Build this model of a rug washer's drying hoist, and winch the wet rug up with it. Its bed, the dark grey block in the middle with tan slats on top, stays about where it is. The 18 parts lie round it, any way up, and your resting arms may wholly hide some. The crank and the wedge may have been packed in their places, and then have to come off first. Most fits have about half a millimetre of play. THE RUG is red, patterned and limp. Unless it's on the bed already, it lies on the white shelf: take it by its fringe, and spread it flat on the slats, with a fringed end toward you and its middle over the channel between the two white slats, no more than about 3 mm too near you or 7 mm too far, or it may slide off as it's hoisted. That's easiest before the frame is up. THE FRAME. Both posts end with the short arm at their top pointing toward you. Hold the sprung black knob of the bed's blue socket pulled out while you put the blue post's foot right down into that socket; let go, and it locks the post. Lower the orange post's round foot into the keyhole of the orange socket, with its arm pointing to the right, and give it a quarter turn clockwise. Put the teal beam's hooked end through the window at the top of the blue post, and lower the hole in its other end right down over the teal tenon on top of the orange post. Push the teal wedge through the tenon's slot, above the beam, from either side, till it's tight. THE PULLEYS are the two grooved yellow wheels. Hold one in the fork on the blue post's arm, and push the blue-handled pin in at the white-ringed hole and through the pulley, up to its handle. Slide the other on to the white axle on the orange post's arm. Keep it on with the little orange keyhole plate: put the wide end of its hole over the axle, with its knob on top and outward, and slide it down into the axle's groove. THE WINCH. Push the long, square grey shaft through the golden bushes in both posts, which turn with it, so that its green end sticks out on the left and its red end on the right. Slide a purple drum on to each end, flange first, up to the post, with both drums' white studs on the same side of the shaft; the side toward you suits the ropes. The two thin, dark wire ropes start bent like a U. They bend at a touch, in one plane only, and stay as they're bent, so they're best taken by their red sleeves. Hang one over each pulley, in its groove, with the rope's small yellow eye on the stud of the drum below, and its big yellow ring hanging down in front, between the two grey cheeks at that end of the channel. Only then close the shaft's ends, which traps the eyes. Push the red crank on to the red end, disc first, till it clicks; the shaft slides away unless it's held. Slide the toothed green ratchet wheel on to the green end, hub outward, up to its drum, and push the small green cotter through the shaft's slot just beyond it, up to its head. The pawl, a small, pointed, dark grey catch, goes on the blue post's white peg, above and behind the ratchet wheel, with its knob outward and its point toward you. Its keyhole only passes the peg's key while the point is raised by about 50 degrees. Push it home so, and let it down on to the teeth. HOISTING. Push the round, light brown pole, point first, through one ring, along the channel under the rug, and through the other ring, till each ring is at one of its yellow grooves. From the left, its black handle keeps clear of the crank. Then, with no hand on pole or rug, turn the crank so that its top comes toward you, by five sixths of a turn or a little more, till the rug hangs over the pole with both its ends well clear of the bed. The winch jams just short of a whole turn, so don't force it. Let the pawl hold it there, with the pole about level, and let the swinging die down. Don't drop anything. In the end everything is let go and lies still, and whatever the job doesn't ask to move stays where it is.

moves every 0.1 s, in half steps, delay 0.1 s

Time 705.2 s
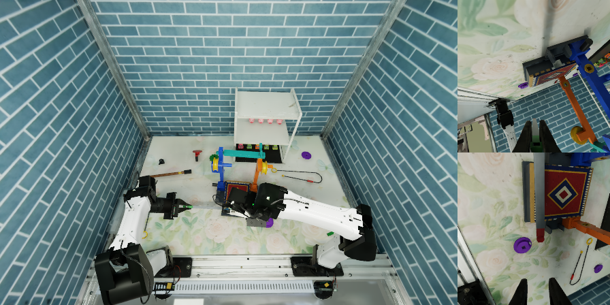C550 R528670321503593536505464593024 L466684332574564522503464593010

R537498489
R538498491
R540498491
R540498491
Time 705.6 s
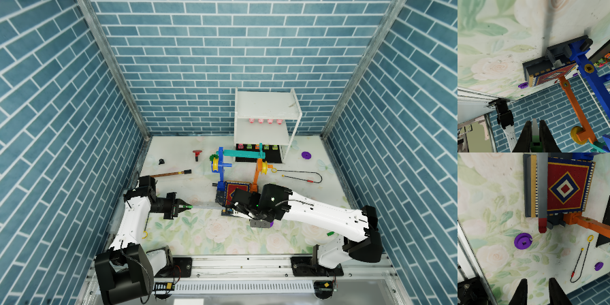C550 R531670320503593536504464593024 L466684332574564522503464593010

R534500492
R526500494
R522502497
R520502497
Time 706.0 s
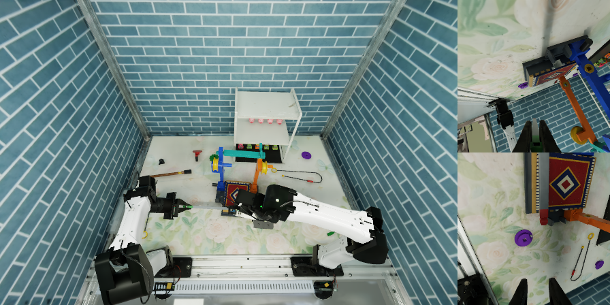C550 R533669320503593536504464593024 L466684332574564522503464593010

R520502497
R520502497
R518502497
R512500499
R506500502
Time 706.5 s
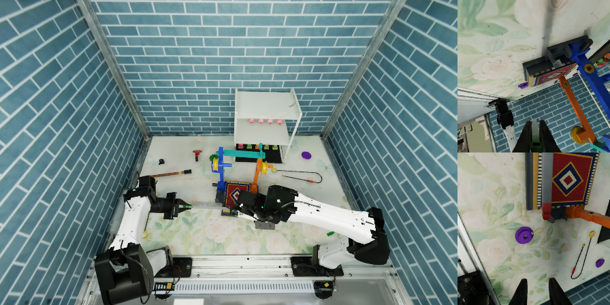C550 R535669319504593536504464593024 L466684332574564522503464593010

hold
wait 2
L479508519498500502491
L459516541496500502491
L444520556494500504491
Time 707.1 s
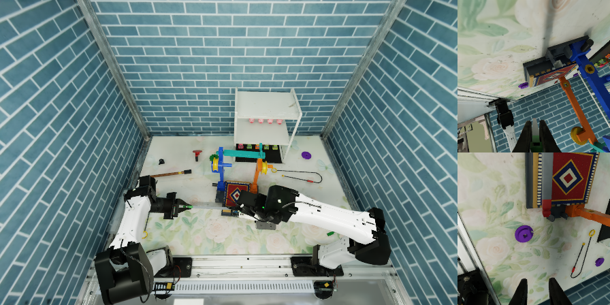C550 R536669319505593536504464593024 L466685333574564521503465594010

R481514517506500498500 L434518563499500508491
R462528537510504497500 L434518561503502510491
R447540550514504495500 L436518556501502510491
R434550561516506497500 L434522557499502508491
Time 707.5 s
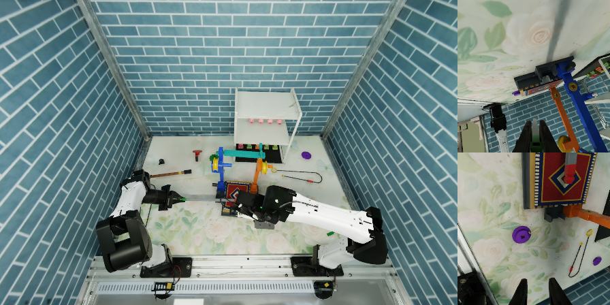C550 R534671321507592538503462592024 L456689343573565521500469595010

R428546565520508499500 L432524557499504508491
R428538565520508503500 L433524553497504508491
R424534567522508503500 L435524550495504508491
R423530571522508507500 L437522548493502509491
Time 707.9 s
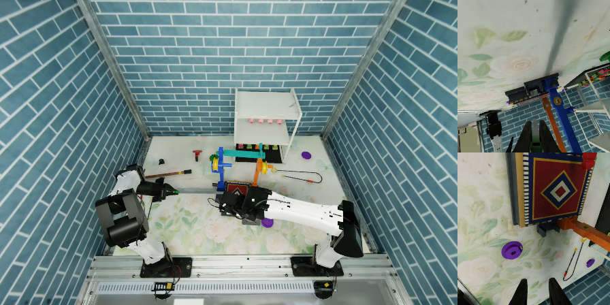C550 R526680329513589544503456590024 L446693353571568521501469595010

R425528571522508507500 L439522546490502507491
R427532571522510505500 L445524544488502505491
R425534571522510505500 L451524539484504503491
R426534569522510505500 L456522537482504501491
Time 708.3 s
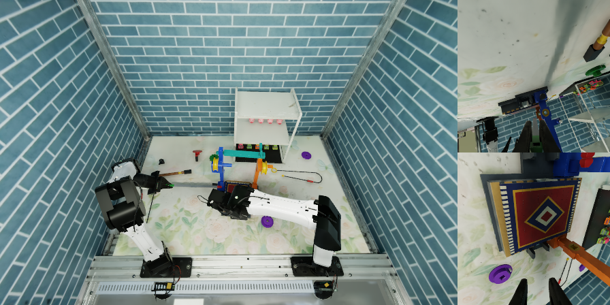C550 R517686338516585551504448585024 L437696364568570520501471596010

R428536569522510505500 L470520532478506499491
R432534569524510502500 L480516525474506500491
R436532566522510503500 L491514519472506498491
R451522551518508503500 L496510504474506498491
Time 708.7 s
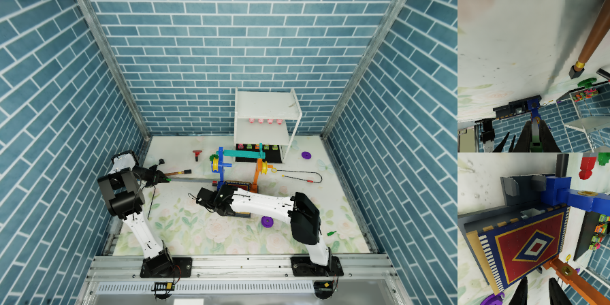C550 R507693346519579558506440580024 L431699372568572515503477597010

R461518545516508503500 L508508497474506496491
R465514540514508503500 L512506493472506494491
R464516538514508503500 L512506497472506494491
R470520536512508501500 L512508495474504496491
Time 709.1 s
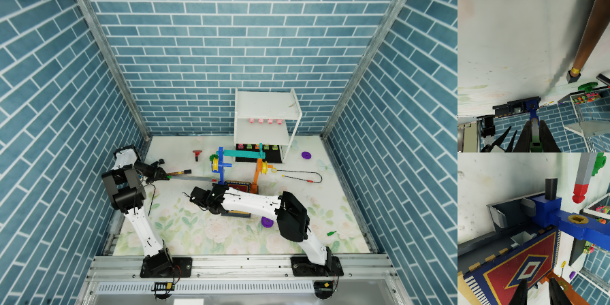C550 R501695351520576563507435576024 L431700376569572509505483598010

R478520532510508501500 L511508489476504496491
R480516527508506501500 L509506485476502496491
R482514525508506501500 L507506489478502495491
R482514525508506501500 L505506490478502495491
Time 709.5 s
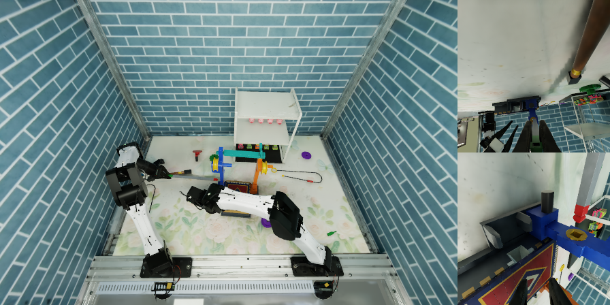C550 R498697354521573565508433574024 L433700378570572504507488599010

R484516525508506501500 L507508489478504497491
R486516523506506502500 L507508487480504497491
R491514519506506502500 L507506484482502497491
R491510517504504502500 L505506482484502497491
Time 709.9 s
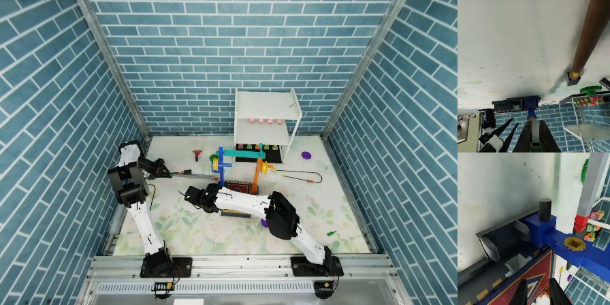C550 R496699356521572566509431572024 L433700379570571501508491599010

R493508515504504502500 L503506482484502497491
R493508513 L501506484486502497491
R495508512 L501506484486502499491
R495510512 L501506486488502499491
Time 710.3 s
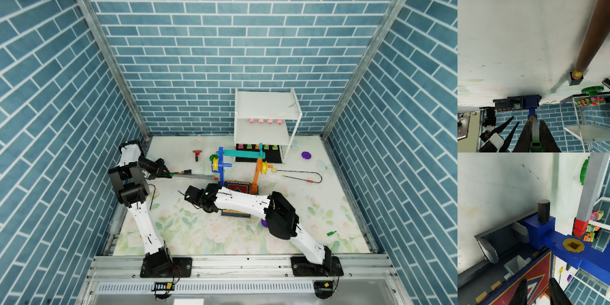C550 R496699356521572566509431572024 L434700378571571499508494600010

R497510510 L501504490492500499491
R497506508 L502500494
R496500504 L502498496
R496498502 L502498496
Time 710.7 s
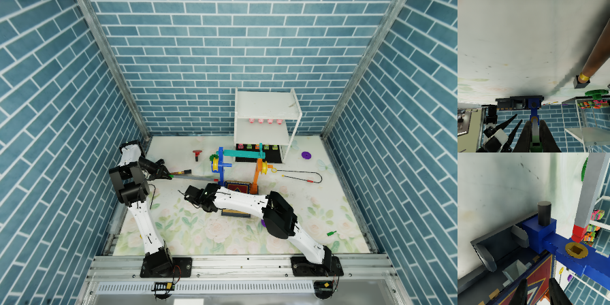C550 R496700358523571566509430571024 L434701377571571496508497600010

hold
hold
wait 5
L508498497502500500491
L514498497504502498491
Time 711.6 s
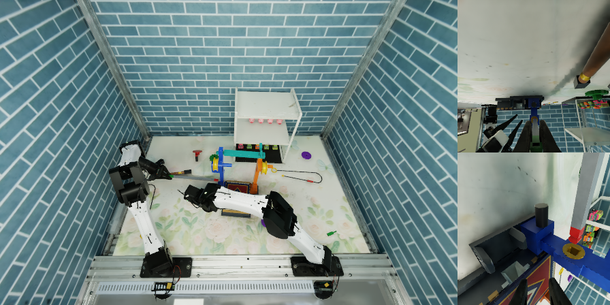C550 R496700358522571567510430571024 L434701377571570496508498600010

L512498499
L509492507510502501491
L505488512512500501491
L503488514512500501491
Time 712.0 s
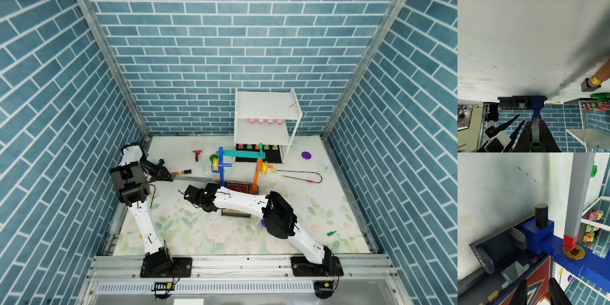C550 R496700358522571567510430571024 L435703375572569493509501600010

L501486516514500503491
L501486516514500503491
L501486516514500503491
L499488516512500501491
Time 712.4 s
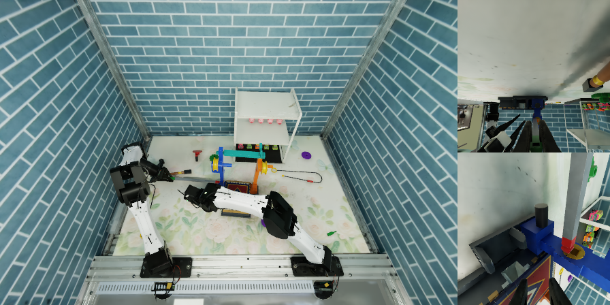C550 R496700358522571567510430571024 L435702375572569493509501600010

L499492512508500501491
L499498508
L498500506
L498500504
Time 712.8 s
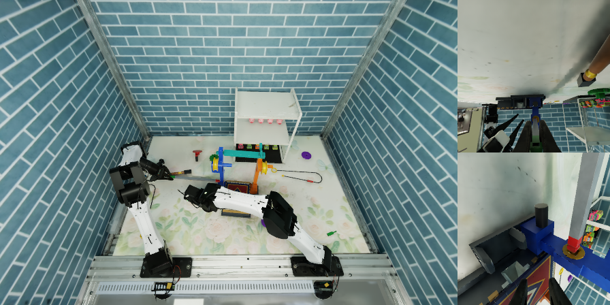C550 R496700358522571567510430571024 L436701376571570496509497600010

hold
hold
hold
hold
hold
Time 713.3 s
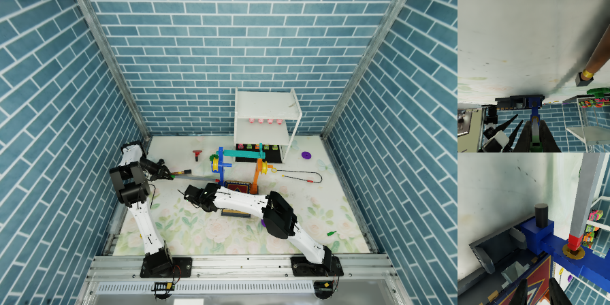C550 R496700358522571567510430571024 L435701377571570496509496600010

L500502500
L502502502
hold
L504502500
L502504498
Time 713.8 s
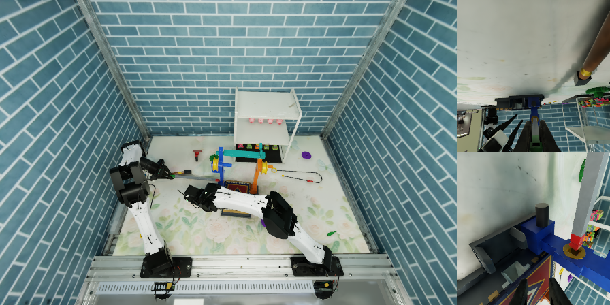C550 R496700358522571567510430571024 L435701377571570497509495599010

L502504498
L502504498
L502504498
L502504498
L502504498
L502504498
L502504498
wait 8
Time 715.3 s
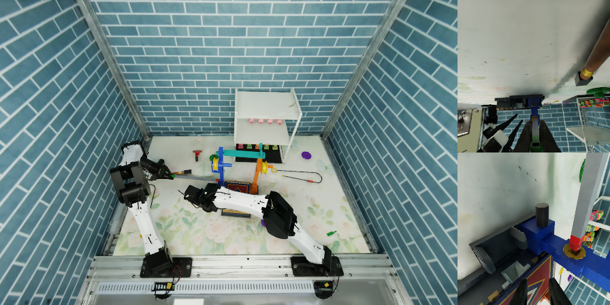C550 R496700358522571567510430571024 L436701377571570496509496600010

hold
L504500500
L510500499
L514500499
L516498499
L514494501
L512492501504500504491
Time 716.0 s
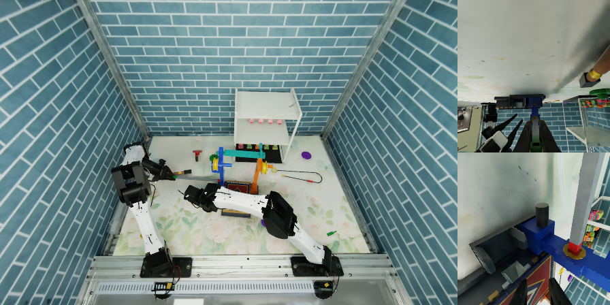C550 R496700358522571567510430571024 L438702376573569495509498600010

L510488503506500506491
L510486503508500505491
L510484505508500505491
L510486505508500505491
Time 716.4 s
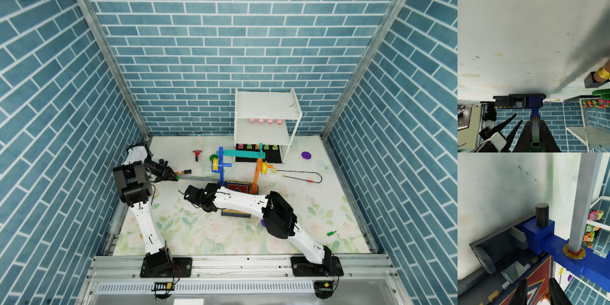C550 R496700358522571567510430571024 L441703376573568495508499600010

L504486506506500506491
L500486504506500506491
L496486504506500506491
L494486504506500506491
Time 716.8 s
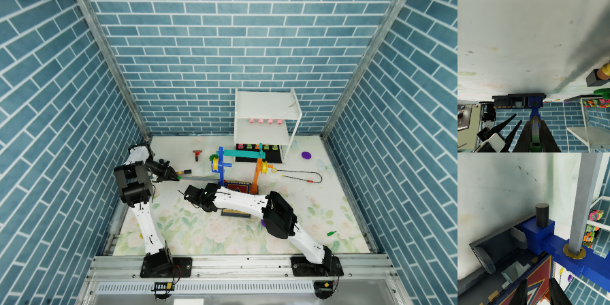C550 R496700358522571567510430571024 L443703376573568495508499600010

L494486504506500506491
L494486504506500506491
L494486504506500506491
L494490502
L496496502
hold
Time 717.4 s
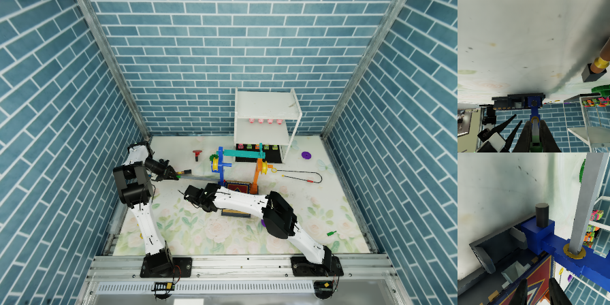C550 R496700358522571567510430571024 L442701376571570497509496600010

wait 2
R530498498499500492500
R562494496499498484500
R578486497499498482500
R584462502503498484500 L520500499
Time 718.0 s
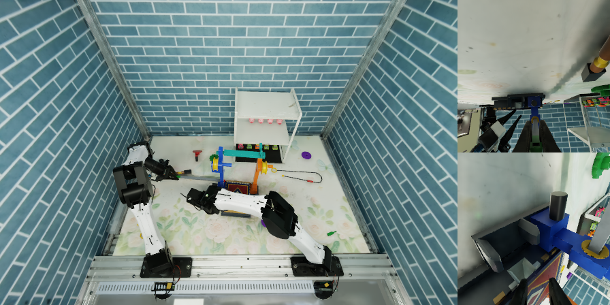C550 R501703356526570566505431572023 L442701376571570497509496600010

R589462506503498484500 L538500497
R583464506505498484500 L548500499
R579458507507496484500 L556498502506502500491
R579458509507496484500 L556498502506502500491
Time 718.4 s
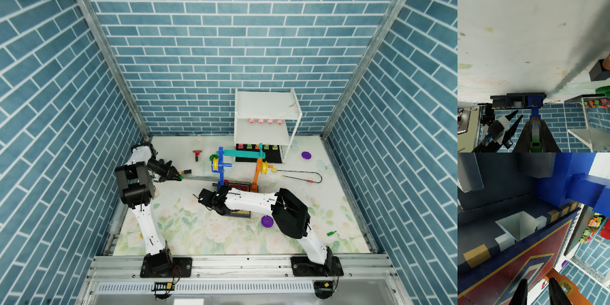C550 R515702355534569564496433574023 L447701375571570496508498600010

R577460509507496484500 L550498501506500500491
R581460509507496484500 L550498501506500500491
R583460508507494484500 L552498501506500500491
R581462507507494482500 L552498503506502500491
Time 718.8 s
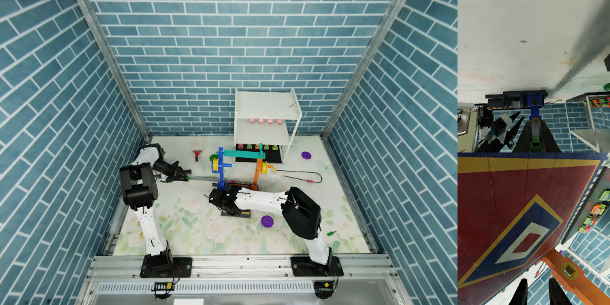C550 R529701355541565564488435575023 L456701375571570496508497600010

R549464509507496489500 L556500502506502498491
R519468511510496495500 L554500502506502498491
R503472510508498499500 L550500501506500498491
R503474508508498501500 L534498502
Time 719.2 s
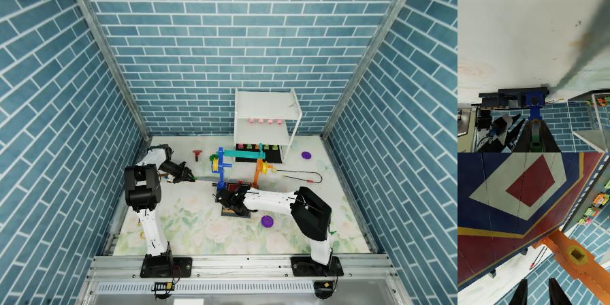C550 R536699355544563565482436575023 L464701374571570497509496600010

R503474508508500501500 L528498502
R502474506508500501500 L524498502
R502478506506500502500 L526498502
R502484504 L526498502506502500491
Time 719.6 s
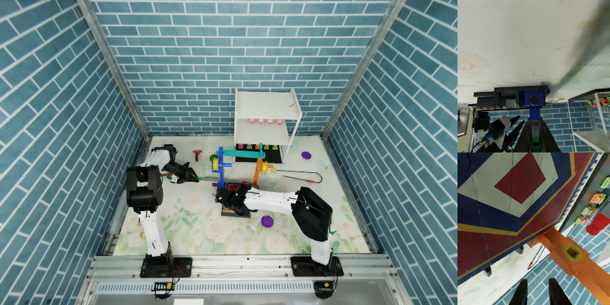C550 R536697356543561566482434573023 L469701374571570497508496600010

R502492502 L524498502506502498491
L522498503506502498491
L522498503506502498491
L518498503506502500491
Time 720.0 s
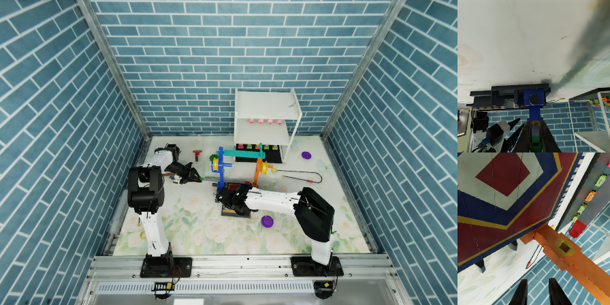C550 R536696356543561567482433572023 L472701374571570497508496600010

L512498503506502500491
L508498503506502500491
L504498504506502500491
L504498504506502500491
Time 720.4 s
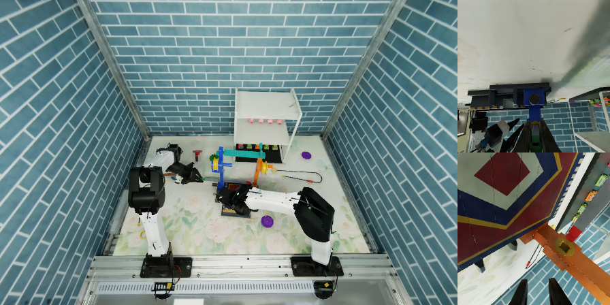C550 R537696356543561567482433572023 L473701374571570497508496600010

L504498504506504500491
L502498504506502500491
L502498504506502500491
L500498504
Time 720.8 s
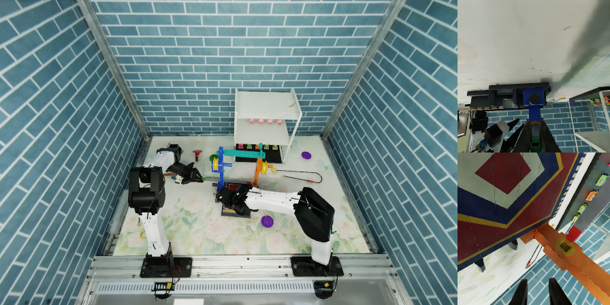C550 R537696356543561567482433572023 L474701374571570498508495600010

L500498504
hold
hold
hold
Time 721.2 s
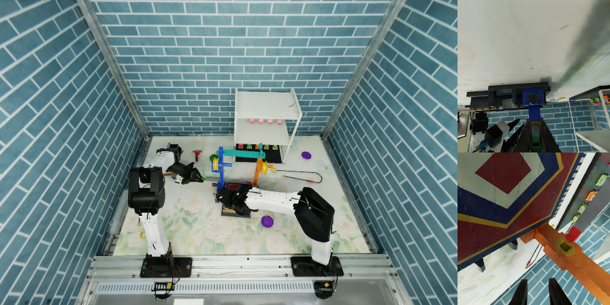C550 R537696356543561567482433572023 L474701374571570499508494599010

L504498502
L506496502
L508496501
L510498499
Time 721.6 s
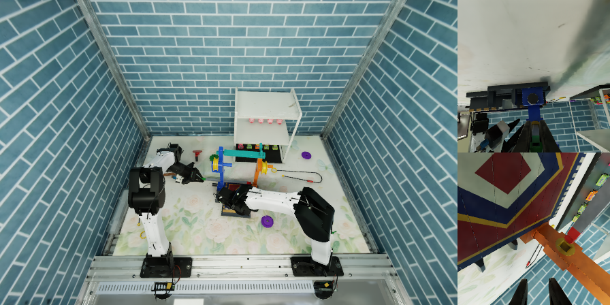C550 R537696356543561567482433572023 L474701374571570499509493599010

L510498499
L512498499
L508498497
L506498498
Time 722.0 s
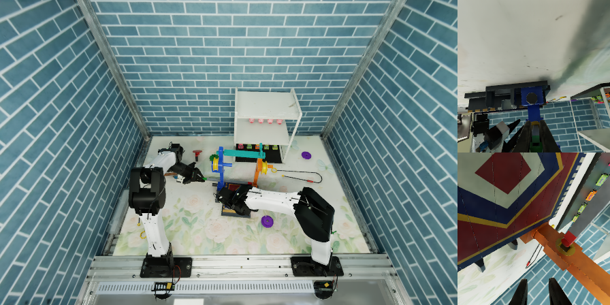C550 R537696356543561567482433572023 L476701374571570499510491599010

hold
hold
hold
hold
hold
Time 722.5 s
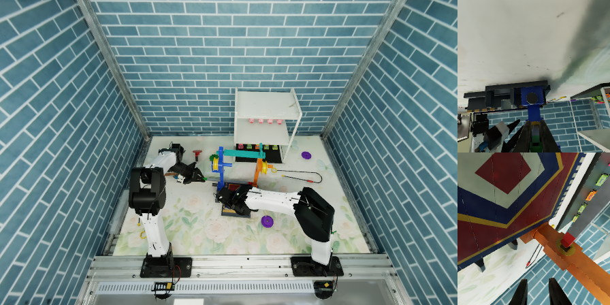C550 R537696356543561567482433572023 L476701374571570499510492599010

hold
hold
hold
hold
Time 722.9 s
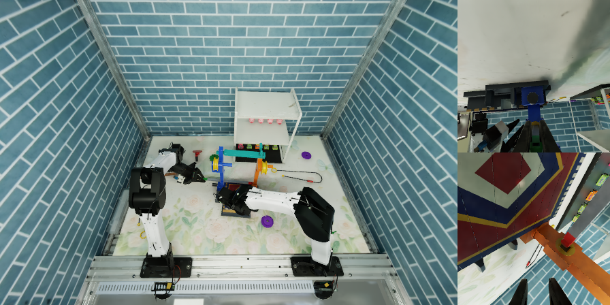C550 R537696356543561567482433572023 L476701374571570499509493599010

L500496500
L500496500
L500496500
hold
L500496500
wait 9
L504496500
L510498499
L516498499
L520498499
L522498499
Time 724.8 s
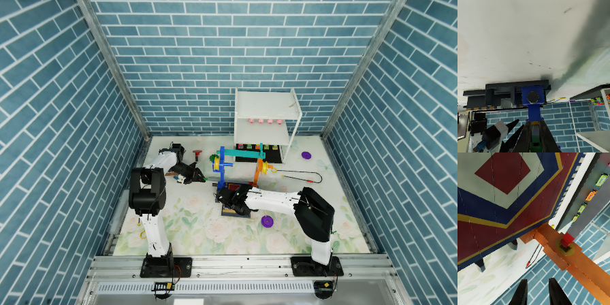C550 R537696356543561567482433572023 L476701374571571499508494599010

L526498500
L530500500
L500500500500500500491
hold
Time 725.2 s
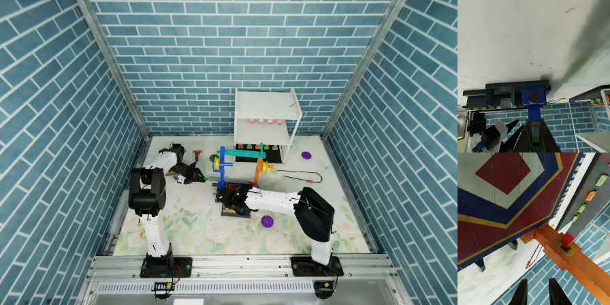C550 R537696356543561567482433572023 L476701374570571499507494600010

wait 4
L498502502502502498491
L494504502504504494491
L494504502504504494491
L498504502504504494491
L500504502502504494491
hold
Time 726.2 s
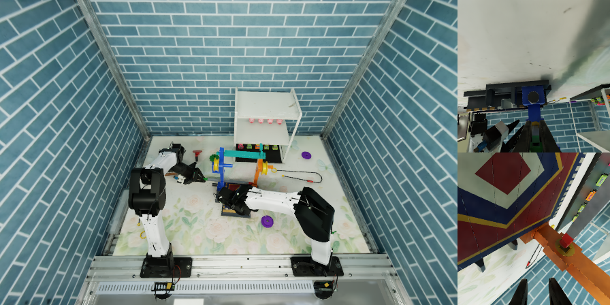C550 R537696356543561567482433572023 L476701373570571499509493599010

hold
hold
hold
L500504500
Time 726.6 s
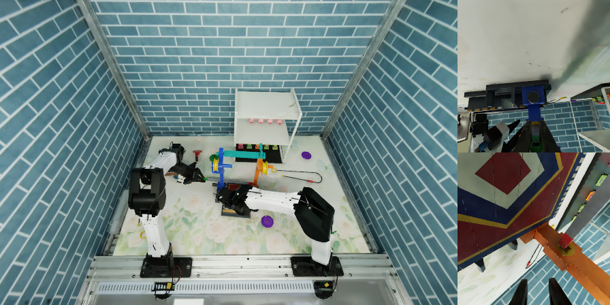C550 R537696356543561567482433572023 L476701373570571499510492599010

hold
hold
hold
hold
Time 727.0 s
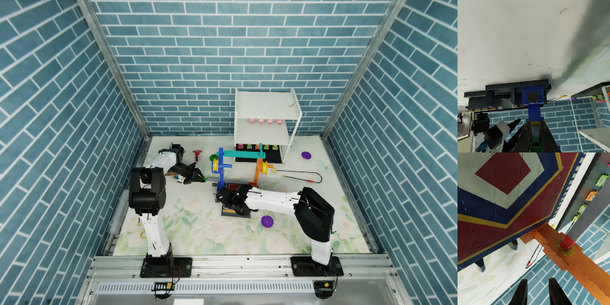C550 R537696356543561567482433572023 L476701374572569499510491599010

hold
hold
L500500500498498500491
L498498500498496500491
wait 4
L498500502
L500500504
L500500504
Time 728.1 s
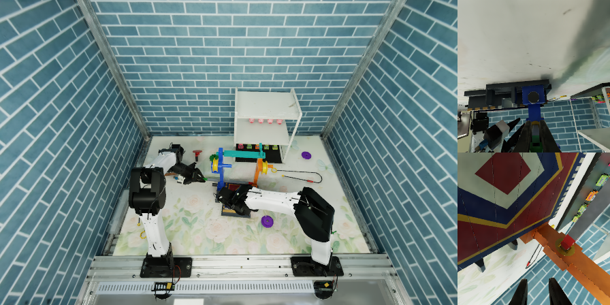C550 R537696356543561567482433572023 L476701373572569498509493599010

L502500504
L502500504
L502500504
L502500504
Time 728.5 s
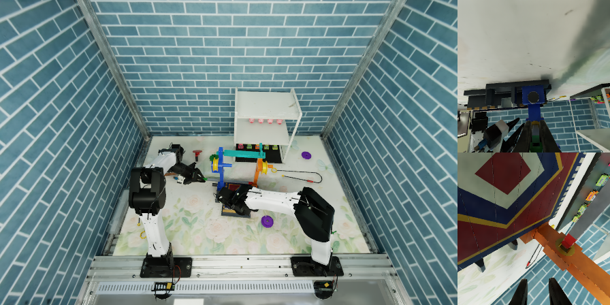C550 R537696356543561567482433572023 L476701374572569499508493599010

L502500504
L502500504
L500500504
L500500504
L502500504
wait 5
L500500498
hold
hold
hold
hold
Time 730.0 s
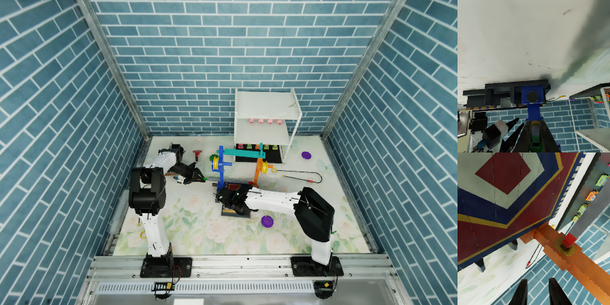C550 R537696356543561567482433572023 L476701374572569499508493599010

hold
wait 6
L504498498
L510498495
L514498497
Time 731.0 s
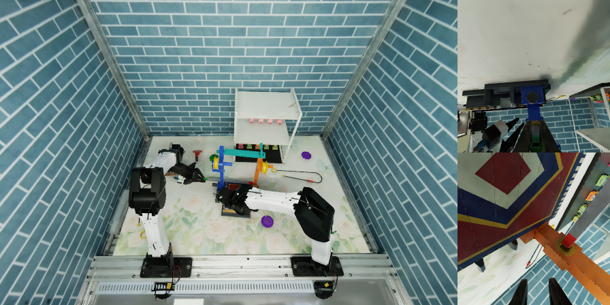C550 R537696356543561567482433572023 L476701374573569499508493599010

L516498497
L520498497
L524498496
L528498496
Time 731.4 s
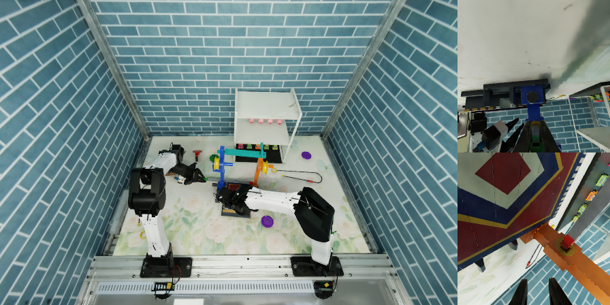C550 R537696356543561567482433572023 L477701374573569500508491599010

L528498496
L500500500500500500491
hold
hold
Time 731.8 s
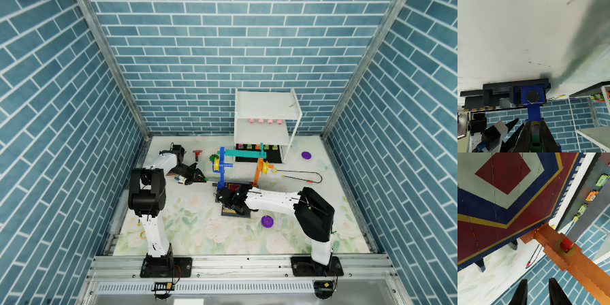C550 R537696356543561567482433572023 L478701373573569501508491599010

hold
L508500499
L512500501
L518500499
L522500499
L528500498
L532500498
L536500496
L532500496
